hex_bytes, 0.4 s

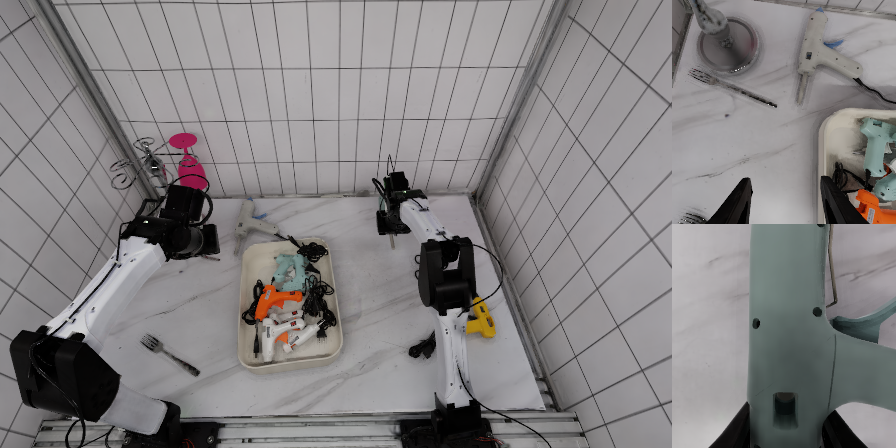R 164 833 688, -2 91 41, 100 -1 6, 44. L -327 677 513, -10 83 55, 98 0 18, 51. Camera 891, 0 76 65, 100 1 0

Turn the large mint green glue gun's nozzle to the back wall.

8237E28E07FC7F480CFFF800800800800800800728
